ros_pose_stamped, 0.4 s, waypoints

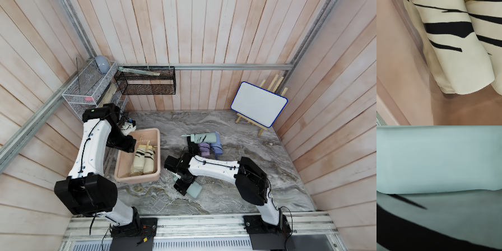R 182 60 30, -1 -2 -100, 79 -62 0, 84. L 294 354 215, 6 1 -100, -31 -95 -3, 65. Camera -49 62 800, 63 -1 -77, -2 -100 0
right_pose: {position: {x: 0.1815, y: 0.0598, z: 0.0296}, orientation: {x: 0.900, y: 0.437, z: -0.011, w: 0.008}}
right_gripper: {position: 0.0841}
left_pose: {position: {x: 0.2939, y: 0.3542, z: 0.2146}, orientation: {x: -0.987, y: 0.155, z: -0.028, w: 0.010}}
left_gripper: {position: 0.0653}

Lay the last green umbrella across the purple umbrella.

right_pose: {position: {x: 0.1816, y: 0.0614, z: 0.0233}, orientation: {x: 0.901, y: 0.433, z: -0.006, w: 0.001}}
right_gripper: {position: 0.0850}
left_pose: {position: {x: 0.2939, y: 0.3543, z: 0.2143}, orientation: {x: -0.988, y: 0.155, z: -0.027, w: 0.010}}
left_gripper: {position: 0.0646}
